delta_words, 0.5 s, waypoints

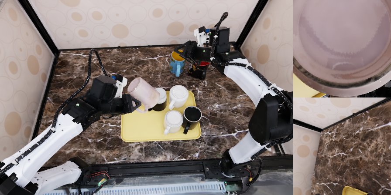R 136 585 572, -70 44 56, 61 78 15, 46. L -50 627 336, 67 64 38, 72 -68 -14, 17. Camera 837, -1 86 51, 100 2 0

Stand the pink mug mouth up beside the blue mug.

R up 41 near 73 tipaway 2 ccw 3 tipleft 34 open 1 L right 32 up 71 away 95 tipnear 12 ccw 19 tipright 36 close 17
